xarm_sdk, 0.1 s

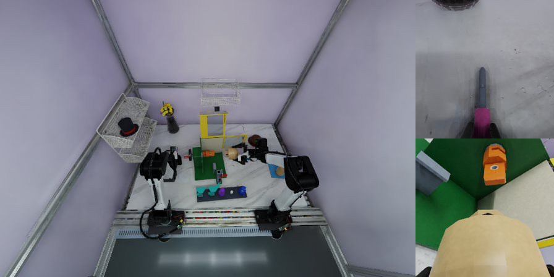R 356 -112 127, 22 93 -31, 65 10 75, 82. L 422 305 12, 91 2 -42, 2 -100 0, 12. Camera -126 80 892, 62 -2 -78, -2 -100 1
right.set_servo_cartesian([356.5, -111.7, 127.0, 112.2, -35.5, 153.3])
right.set_gripper_position(741)
left.set_servo_cartesian([422.4, 305.2, 12.4, -179.7, -65.0, 0.8])
left.set_gripper_position(108)

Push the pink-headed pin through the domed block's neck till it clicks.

right.set_servo_cartesian([364.8, -86.9, 130.9, 100.5, -31.3, 166.5])
right.set_gripper_position(375)
left.set_servo_cartesian([422.6, 305.2, 12.3, -179.7, -65.1, 0.8])
left.set_gripper_position(0)
